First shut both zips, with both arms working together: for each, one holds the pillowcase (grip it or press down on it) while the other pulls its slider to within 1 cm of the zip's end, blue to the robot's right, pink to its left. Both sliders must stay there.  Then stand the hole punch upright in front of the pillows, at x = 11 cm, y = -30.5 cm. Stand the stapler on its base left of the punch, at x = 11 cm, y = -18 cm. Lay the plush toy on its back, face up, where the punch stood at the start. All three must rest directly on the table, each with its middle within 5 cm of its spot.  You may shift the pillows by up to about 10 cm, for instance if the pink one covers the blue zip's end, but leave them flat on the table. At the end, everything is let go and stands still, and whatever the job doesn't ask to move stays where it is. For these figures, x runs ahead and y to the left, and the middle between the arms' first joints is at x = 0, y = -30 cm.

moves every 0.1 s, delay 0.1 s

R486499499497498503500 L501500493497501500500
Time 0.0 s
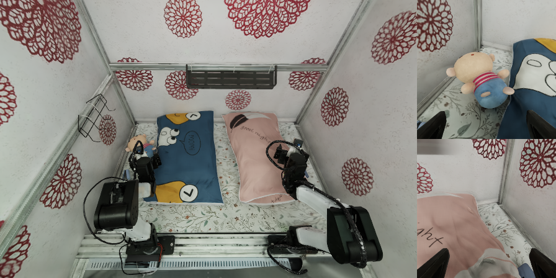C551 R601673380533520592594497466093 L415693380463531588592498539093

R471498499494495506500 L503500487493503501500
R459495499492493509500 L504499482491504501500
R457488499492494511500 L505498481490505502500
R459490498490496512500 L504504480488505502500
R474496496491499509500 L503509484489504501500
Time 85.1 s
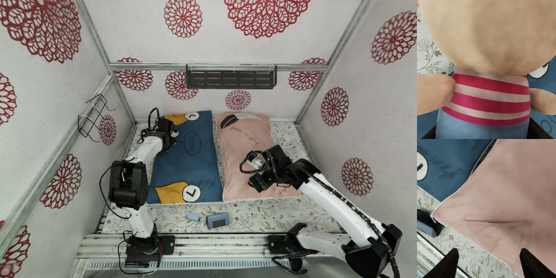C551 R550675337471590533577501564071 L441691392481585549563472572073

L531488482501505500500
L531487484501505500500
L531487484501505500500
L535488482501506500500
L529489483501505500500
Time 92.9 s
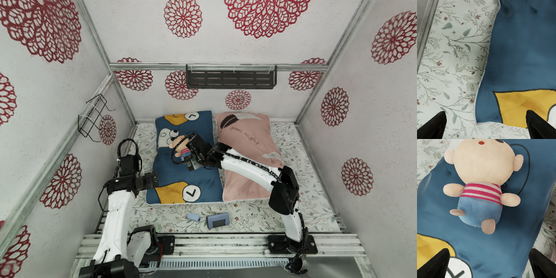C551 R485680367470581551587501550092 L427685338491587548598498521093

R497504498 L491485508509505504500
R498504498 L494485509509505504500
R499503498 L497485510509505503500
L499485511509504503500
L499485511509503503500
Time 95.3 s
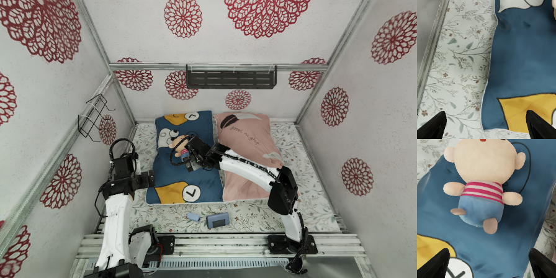C551 R484681366471581551587500549092 L424681340491582556599500516093

R479510500509513505500
R478518510508513505500
R484525525506511504500
R490523533505509504500
R491514534505506504500
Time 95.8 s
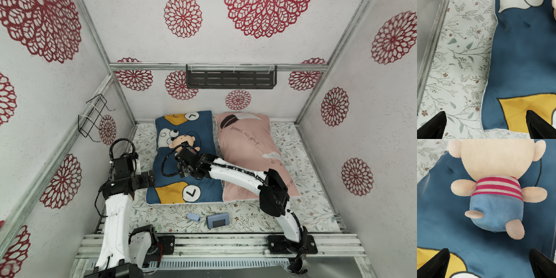C551 R476690365476578558591498541092 L424681340491582556599500516093

R494500528505504505500
R494496526505503505500
R494497522504502505500
R494501522503502504500
R496504520503502502500
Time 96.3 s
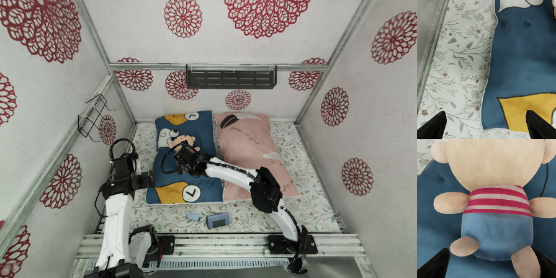C551 R474695371476576560592499538092 L424681340491583556599500516093

R498502517502501502500
R498499515502501502500
R497497515503500502500
R496498516503500503500
R497501516502500502500
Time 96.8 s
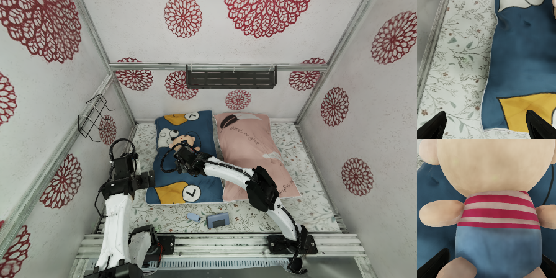C551 R473698374477576561593499537092 L424681340491583556599500516093

R498501515
R498499513
R499496511
R498494509502500502500
R498494509502500503500
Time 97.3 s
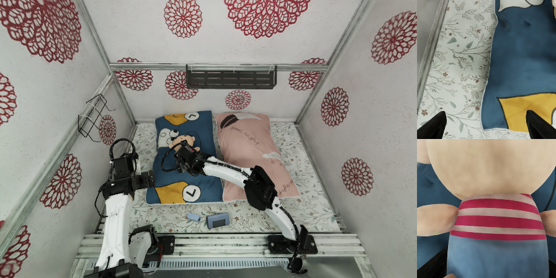C551 R472699376477576561593498537092 L424681340491583556599500516093

R499495509502500502500
R499496509
R499496508
R499497506
R499498502
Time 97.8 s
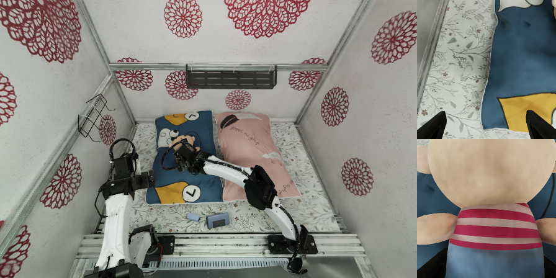C551 R472698378476575562593499537092 L424681340491583556599500516093

hold
hold
hold
R500500499500500501494
R500500499500500500494
R500501499499500500488
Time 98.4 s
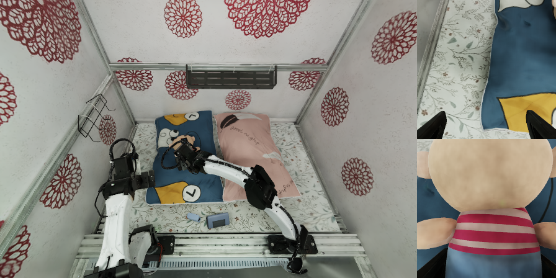C551 R472698379476574563593500537087 L424681340491583556599500516093

R500501498499500500488
R500501498499500500488
R501501499500500500488
R501501499500500500488
R501501499500500500488
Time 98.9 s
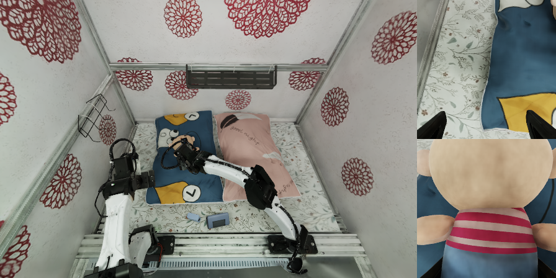C551 R472698379475574562593500537074 L424681340491583556599500516093

R501501499500500500488
R501501499500500500494
R501501499500500500494
R501492499500500500494
R501484499499500499504
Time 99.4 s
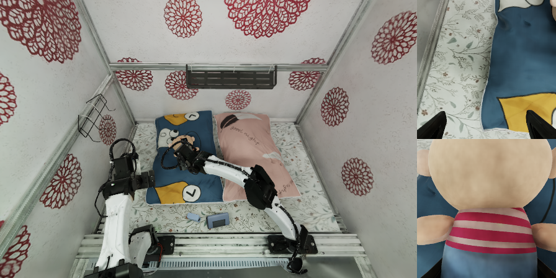C551 R472698379475574563593500537074 L424681340491583556599500516093

R501475499
R501467499
R501469500
R502476500
R503487500
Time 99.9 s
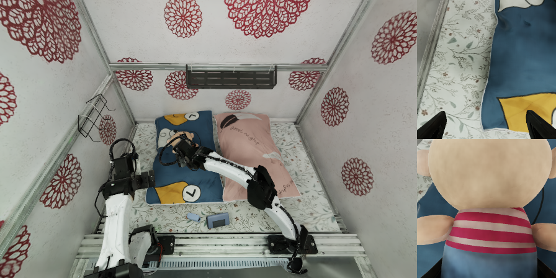C551 R471689378474574562593501537074 L424681340491583556599500516093

R502493501
R502499501
R501500502
R500499502
R500498503
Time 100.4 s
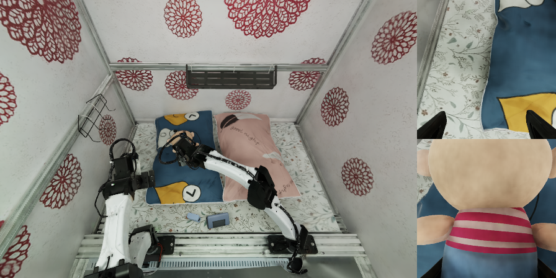C551 R472688378476575561593500537074 L424681340491583556599500516093

R500497503
R500496502
R500496502
R501498502
R501499502
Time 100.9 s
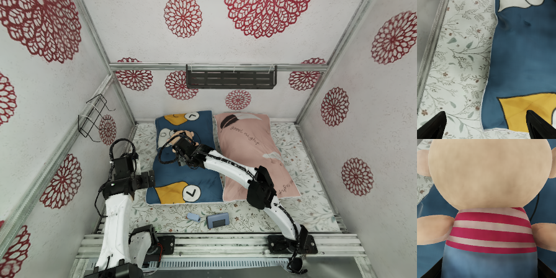C551 R472687378475575561593500537074 L424681340491583556599500516093

hold
hold
hold
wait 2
R514497498500499499500
R527494496499497498500
